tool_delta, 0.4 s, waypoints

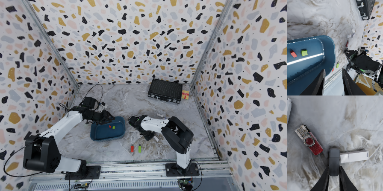R 56 862 325, 29 95 13, 54 -5 -84, 18. L -208 736 383, 70 69 17, 69 -72 10, 38. Camera 880, 1 78 63, 100 -1 0

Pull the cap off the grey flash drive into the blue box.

R502489444516479453482 L503540515489498501501
